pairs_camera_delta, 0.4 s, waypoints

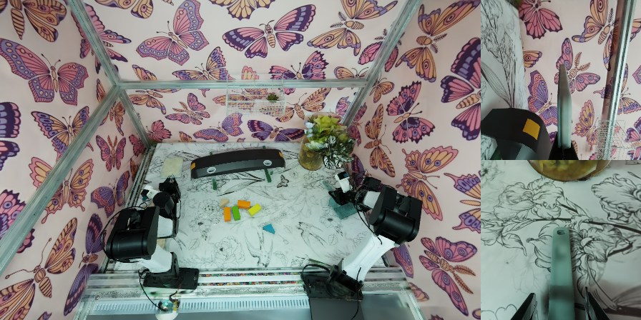R 476 161 1005, -29 -7 95, 93 -27 26, 46. L -307 74 882, -17 -74 64, 1 -66 -76, 3. Camera 898, 1 -63 -77

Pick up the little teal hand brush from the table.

R: position x=-3 y=-4 z=+12 rotation rx=+0.3 ry=+0.1 rz=-0.5 grip=+1 | L: grip=-3
